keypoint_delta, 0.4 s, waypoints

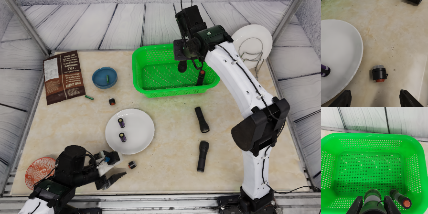R 83 555 547, -9 77 63, 99 2 11, 27. L -155 737 174, 70 61 37, 43 5 -90, 58. Camera 800, -1 87 49, 100 1 0

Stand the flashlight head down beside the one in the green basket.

R503511501536509495484507488 L501505500504497486502504496
